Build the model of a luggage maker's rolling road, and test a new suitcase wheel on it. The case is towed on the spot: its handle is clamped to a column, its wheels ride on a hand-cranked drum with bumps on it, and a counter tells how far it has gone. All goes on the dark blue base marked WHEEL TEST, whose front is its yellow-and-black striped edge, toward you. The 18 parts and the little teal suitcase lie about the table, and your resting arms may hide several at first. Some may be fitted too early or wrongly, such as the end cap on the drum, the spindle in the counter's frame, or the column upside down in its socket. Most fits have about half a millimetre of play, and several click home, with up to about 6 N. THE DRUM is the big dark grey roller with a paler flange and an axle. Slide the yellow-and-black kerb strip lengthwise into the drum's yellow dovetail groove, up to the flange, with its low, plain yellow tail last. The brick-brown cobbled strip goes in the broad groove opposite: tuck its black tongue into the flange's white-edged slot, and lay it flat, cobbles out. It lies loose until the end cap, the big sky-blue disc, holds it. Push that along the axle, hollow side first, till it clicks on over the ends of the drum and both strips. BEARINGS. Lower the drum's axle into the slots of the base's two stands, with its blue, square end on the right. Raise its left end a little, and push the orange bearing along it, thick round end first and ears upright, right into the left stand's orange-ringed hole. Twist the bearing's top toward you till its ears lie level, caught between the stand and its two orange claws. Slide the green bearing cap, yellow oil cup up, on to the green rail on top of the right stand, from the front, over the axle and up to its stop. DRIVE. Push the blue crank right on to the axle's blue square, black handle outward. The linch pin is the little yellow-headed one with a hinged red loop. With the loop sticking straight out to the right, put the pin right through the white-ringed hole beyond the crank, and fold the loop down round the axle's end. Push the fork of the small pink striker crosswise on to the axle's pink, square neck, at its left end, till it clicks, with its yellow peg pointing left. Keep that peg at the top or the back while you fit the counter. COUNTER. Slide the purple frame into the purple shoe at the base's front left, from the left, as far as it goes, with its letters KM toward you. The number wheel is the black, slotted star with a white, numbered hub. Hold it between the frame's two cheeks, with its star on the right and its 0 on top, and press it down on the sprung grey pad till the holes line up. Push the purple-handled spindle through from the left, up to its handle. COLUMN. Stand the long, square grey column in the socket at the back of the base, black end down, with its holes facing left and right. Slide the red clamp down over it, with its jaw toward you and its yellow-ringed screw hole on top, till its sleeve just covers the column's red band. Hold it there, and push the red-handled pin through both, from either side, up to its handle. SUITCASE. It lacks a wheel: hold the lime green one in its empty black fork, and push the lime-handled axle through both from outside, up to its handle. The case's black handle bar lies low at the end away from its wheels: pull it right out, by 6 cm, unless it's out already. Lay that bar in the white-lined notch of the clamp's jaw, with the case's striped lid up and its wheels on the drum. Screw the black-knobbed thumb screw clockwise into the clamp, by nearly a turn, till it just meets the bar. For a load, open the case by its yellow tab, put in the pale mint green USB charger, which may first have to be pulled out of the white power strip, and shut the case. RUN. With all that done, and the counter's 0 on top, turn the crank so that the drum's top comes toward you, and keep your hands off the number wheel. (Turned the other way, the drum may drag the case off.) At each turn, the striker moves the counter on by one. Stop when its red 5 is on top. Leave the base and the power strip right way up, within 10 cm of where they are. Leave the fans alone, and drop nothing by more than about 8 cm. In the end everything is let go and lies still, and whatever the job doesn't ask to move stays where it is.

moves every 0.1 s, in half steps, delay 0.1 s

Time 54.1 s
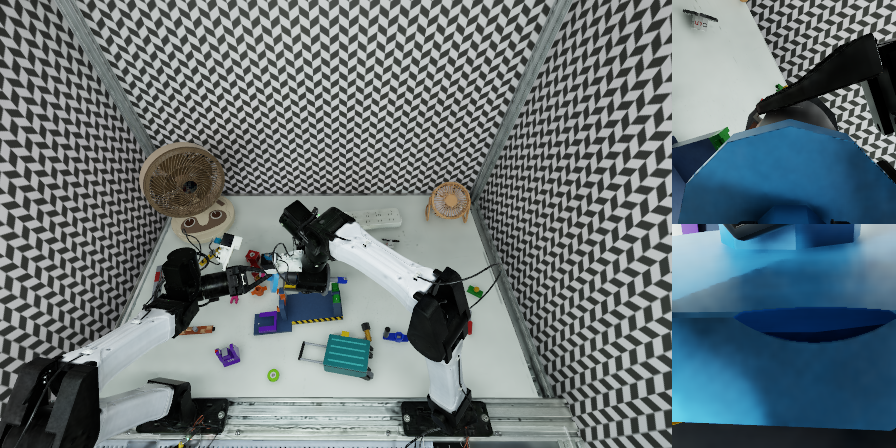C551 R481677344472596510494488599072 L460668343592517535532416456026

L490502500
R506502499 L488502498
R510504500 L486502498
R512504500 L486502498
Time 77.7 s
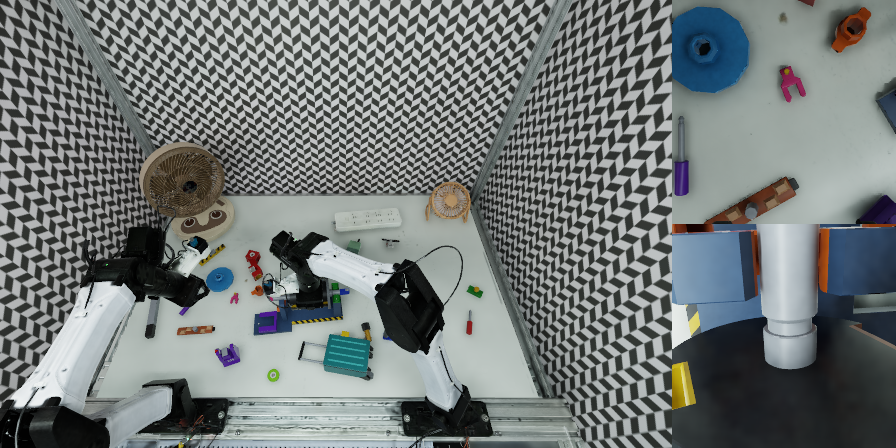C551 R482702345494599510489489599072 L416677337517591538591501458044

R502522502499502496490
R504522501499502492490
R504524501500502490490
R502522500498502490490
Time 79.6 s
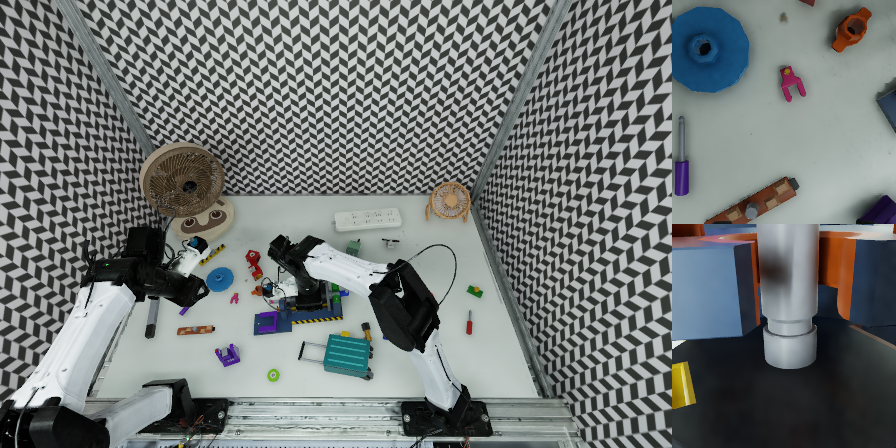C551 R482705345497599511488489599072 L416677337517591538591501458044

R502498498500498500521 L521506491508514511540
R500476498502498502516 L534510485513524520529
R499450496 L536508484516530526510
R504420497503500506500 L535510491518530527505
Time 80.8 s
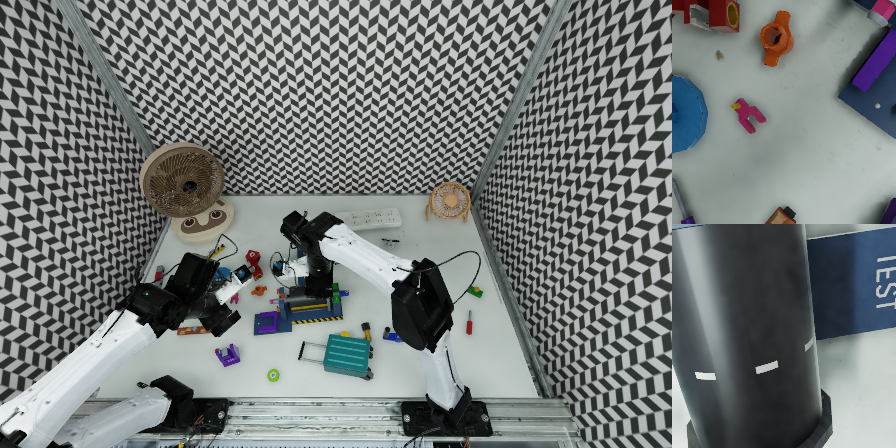C551 R491688350496599511501489599092 L433683331510588547564530429092

R579424502500530516500 L536500521523520519500
R583430497500530516500 L540500522523518519500
R578430496501530518500 L542504522523518517500
R580432492503530518500 L550504525525518516500
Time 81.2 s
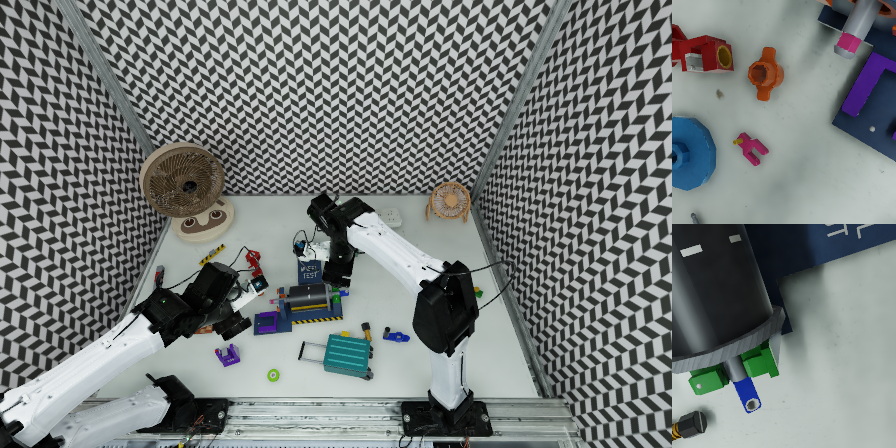C551 R504680354493599512518489598092 L440685332509584553551542425092

R581434487503532520500 L557504526527520516500
R574442484503530518500 L559502525525518514500
R572448483505530519500 L565504528526518512500
R572454479505530519500 L571504529530518511500
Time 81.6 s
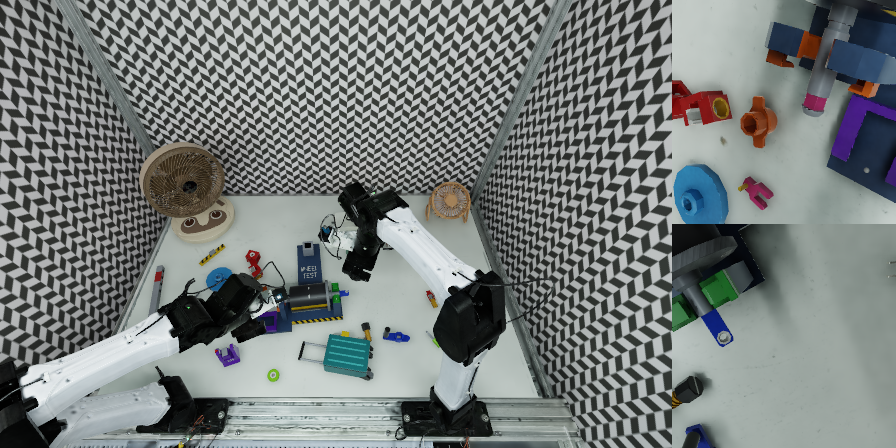C551 R517674355490599514536490593092 L450687333510580559536553423092

R565458478505528519500 L573506527528518510500
R562460480509528519500 L576508523530518508500
R558464481511528521500 L580506520531518505500
R557470479511528519500 L583508515531518505500
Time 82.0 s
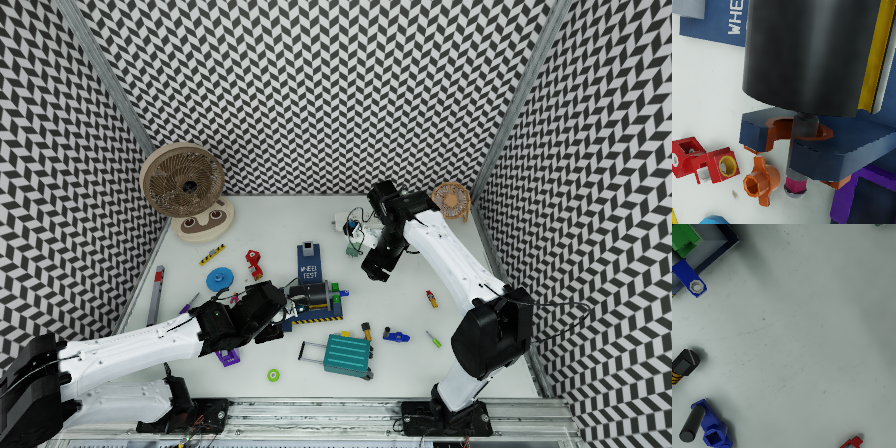C551 R530672353488598515551493586092 L462691334513574566523562425092

R561472476513532520500 L585510511531518503500
R563476476516534522500 L586510509533516501500
R551478476515528520500 L568506508528512500500
R551484474517530520500 L546506525522504499500
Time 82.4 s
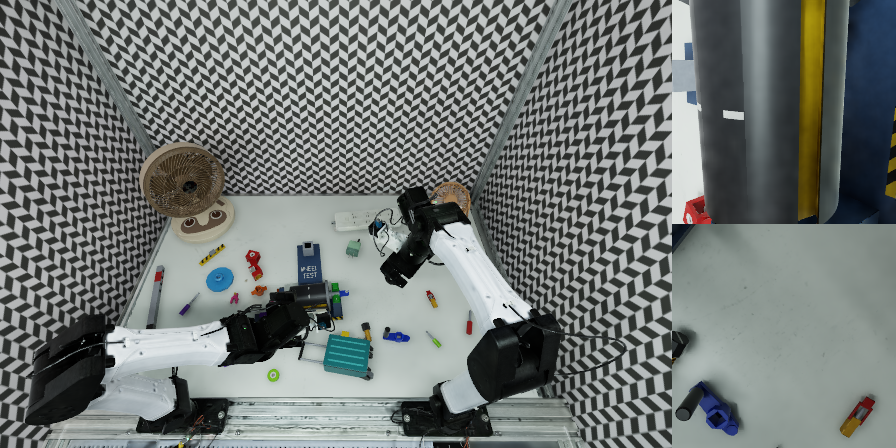C551 R542672349486597519566495575092 L475696332519567572511571431092

R549490474519532519500 L527506542516498496500
R539492478517528518500 L515504542512496496500
R533492481519526515500 L507500531508496497500
R526492486519522515500 L503492522506498497500
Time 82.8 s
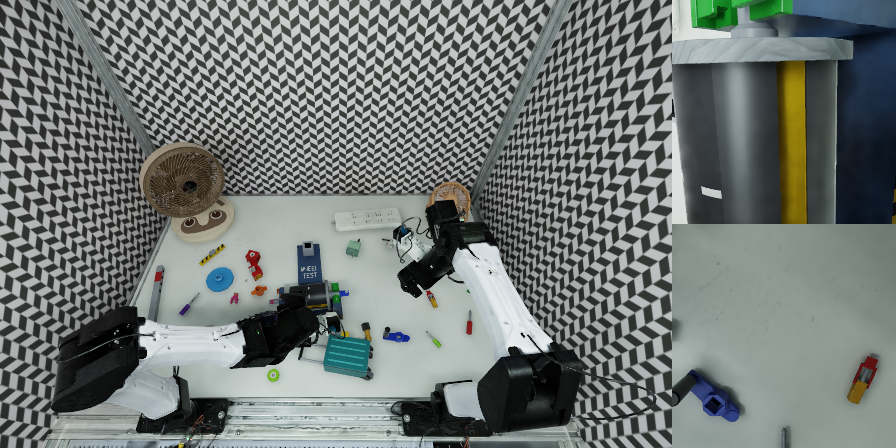C551 R551674344484596524579498562092 L480698335521563575509575435092

R527498482518522513500 L502494516
R524494484518518513500 L500496514
R509486493518510509500 L500498512
R506486497518508509500 L498498512
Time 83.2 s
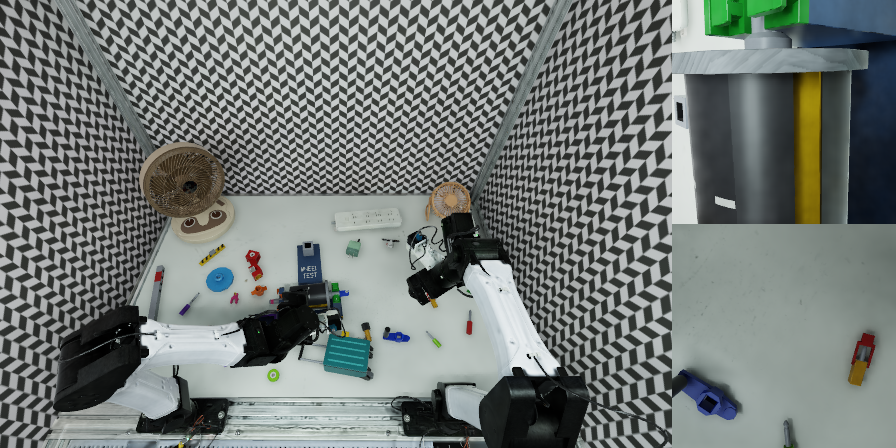C551 R557677341484595528585499552092 L481698336522562576510576435092

R504488497515508508500 L500498510
R507492493515510508500 L501498506
R505488493515508508500
R505488493515508508500 L502496502
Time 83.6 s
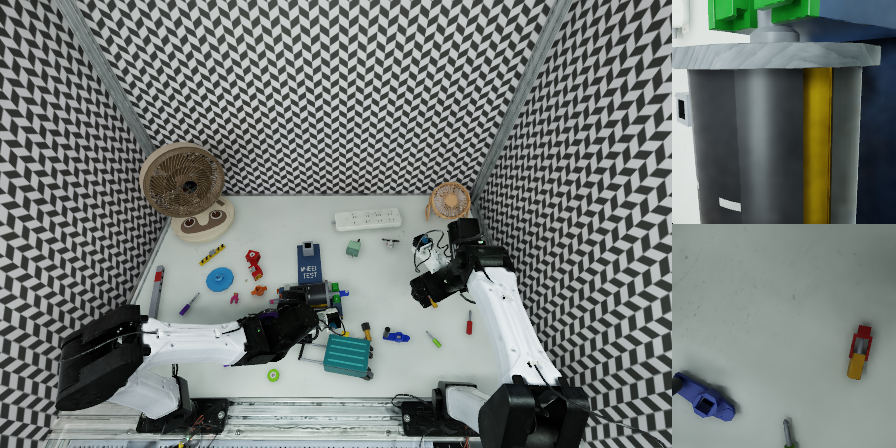C551 R558678340484594530588500548092 L480698337521561576510576436092

R505488495515508508500 L502496502
R503488495515506506500 L502496502
R500486498515504506500 L502496502
R496482501515502506500 L502496502
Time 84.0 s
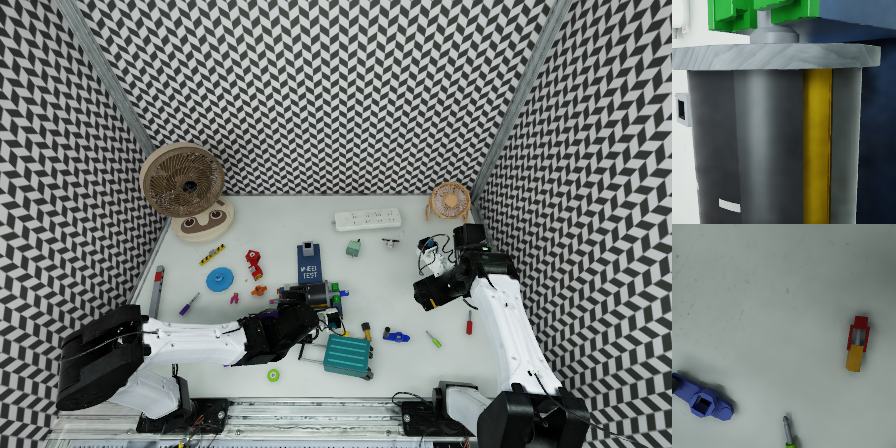C551 R560679338484593532590501544092 L480698337521561576510576436092

R494482503515500504500 L502496502
R494482503513500504500
R494482501513500504500
R494482501513500504500
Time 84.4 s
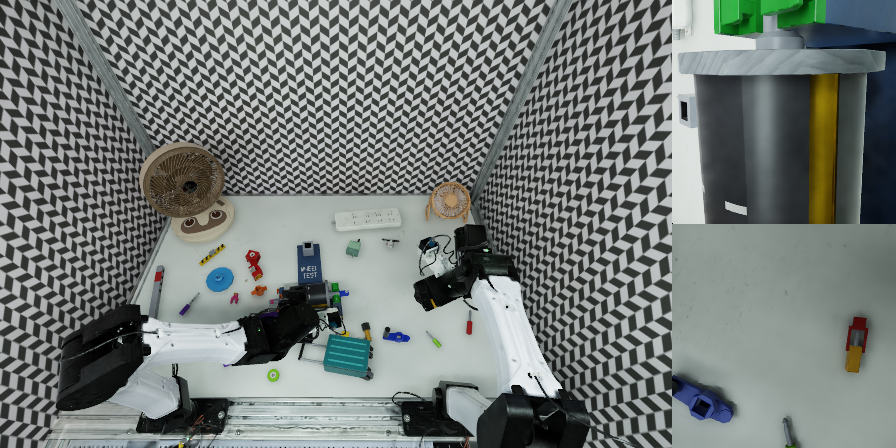C551 R560679338483593533590501543092 L481698337521561576510576436092

R496484501510500502500
R498490502507500503500
hold
hold
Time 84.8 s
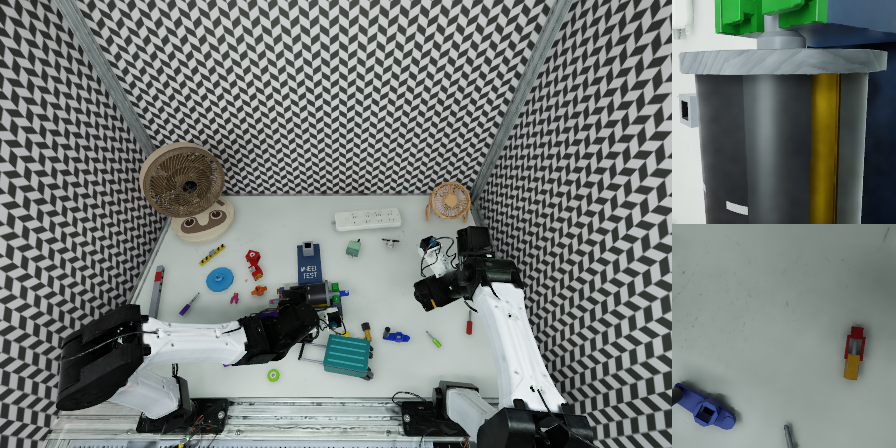C551 R560677338482591538590500543092 L481698337521561576510576436092

hold
hold
L499502504
L499504508502500500500
L500506510
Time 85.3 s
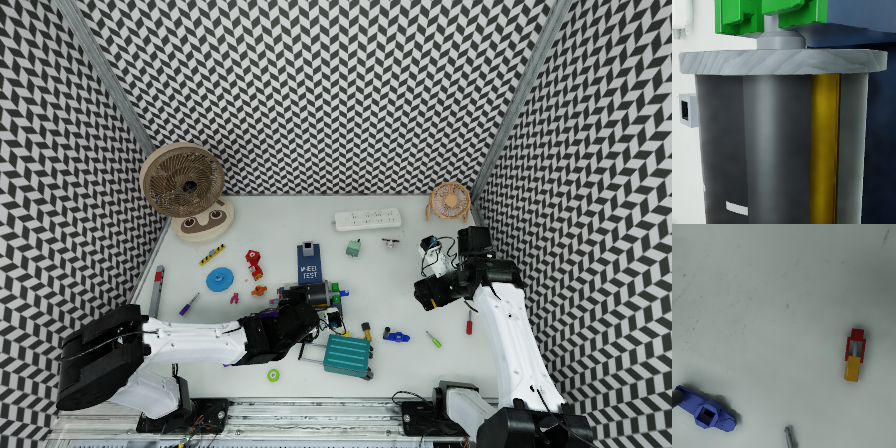C551 R560677339481591538590501543092 L481698337521561576510576436092

L502506512504500499500
L500508512
L500508512504498499500
L498510512
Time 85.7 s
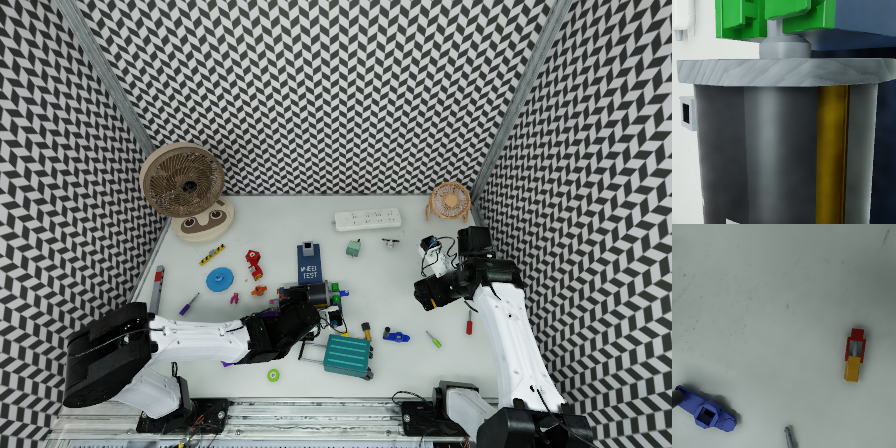C551 R560677339481591538590501543092 L481698339521560577511577437092

L498510512
L498510514
L500510516
L502510512
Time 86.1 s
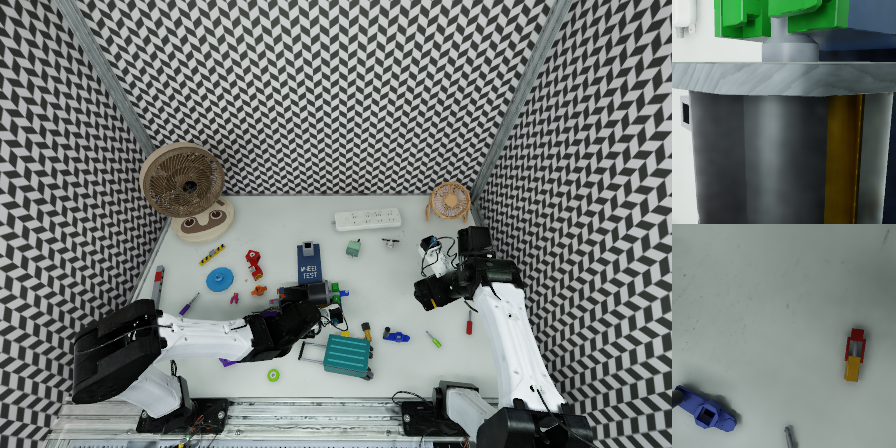C551 R560677339481591538590501543092 L481700341520559578512578438092

L504510512
L506508513
L506506513502504498500
L508506513
